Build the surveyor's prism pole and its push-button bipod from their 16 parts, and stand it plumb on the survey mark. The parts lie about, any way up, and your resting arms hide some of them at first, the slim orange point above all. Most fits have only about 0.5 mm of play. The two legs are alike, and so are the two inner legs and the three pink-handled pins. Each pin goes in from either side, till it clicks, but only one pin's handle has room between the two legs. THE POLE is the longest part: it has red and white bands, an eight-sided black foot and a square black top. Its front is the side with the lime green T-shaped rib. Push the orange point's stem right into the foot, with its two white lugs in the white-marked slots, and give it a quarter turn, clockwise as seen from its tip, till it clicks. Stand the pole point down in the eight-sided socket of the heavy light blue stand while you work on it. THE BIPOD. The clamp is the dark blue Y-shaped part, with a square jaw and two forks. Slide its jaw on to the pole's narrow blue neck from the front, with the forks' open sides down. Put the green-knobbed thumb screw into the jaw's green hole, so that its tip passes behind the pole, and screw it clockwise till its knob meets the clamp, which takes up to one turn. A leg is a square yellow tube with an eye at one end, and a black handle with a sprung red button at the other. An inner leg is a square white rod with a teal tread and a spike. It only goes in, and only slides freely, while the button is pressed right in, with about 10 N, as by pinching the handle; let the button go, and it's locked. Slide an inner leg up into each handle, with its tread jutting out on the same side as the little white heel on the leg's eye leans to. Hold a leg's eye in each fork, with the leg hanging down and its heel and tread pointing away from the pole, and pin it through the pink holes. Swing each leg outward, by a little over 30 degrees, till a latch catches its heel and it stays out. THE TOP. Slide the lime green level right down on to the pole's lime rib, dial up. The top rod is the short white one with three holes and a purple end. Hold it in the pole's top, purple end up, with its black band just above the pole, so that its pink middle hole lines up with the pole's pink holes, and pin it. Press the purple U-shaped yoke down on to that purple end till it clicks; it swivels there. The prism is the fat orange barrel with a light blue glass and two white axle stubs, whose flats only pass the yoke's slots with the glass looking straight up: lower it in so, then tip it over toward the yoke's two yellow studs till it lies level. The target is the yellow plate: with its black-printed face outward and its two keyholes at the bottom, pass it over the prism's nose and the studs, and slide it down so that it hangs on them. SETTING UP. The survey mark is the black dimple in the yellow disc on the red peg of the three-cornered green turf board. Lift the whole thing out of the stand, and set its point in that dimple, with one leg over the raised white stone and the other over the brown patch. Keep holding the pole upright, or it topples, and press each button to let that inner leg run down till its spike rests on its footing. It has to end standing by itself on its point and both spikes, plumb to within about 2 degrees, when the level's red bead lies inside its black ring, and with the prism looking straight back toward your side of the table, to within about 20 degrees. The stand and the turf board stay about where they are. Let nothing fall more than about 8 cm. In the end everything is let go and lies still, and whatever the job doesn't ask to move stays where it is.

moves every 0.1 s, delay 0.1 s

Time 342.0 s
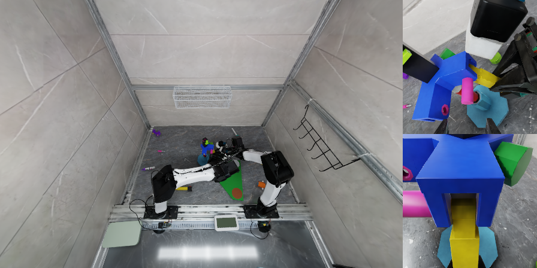C550 R522698369409540512513501599017 L518678352485545588586550489034

R509498498498499484490
R509498498498500484490
R509497498498500485490
R508497498499500486490
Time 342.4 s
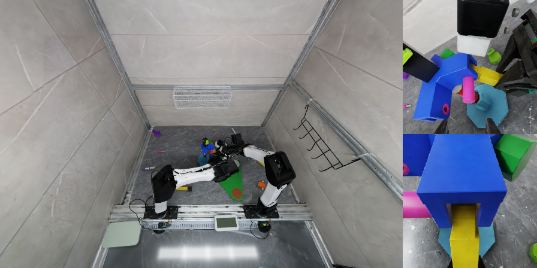C550 R524697369415551511513501599017 L518678352485545588586550489034

R507498498499500488490
R506498498499500491490
R504499498499500494490
R503499499500500496490
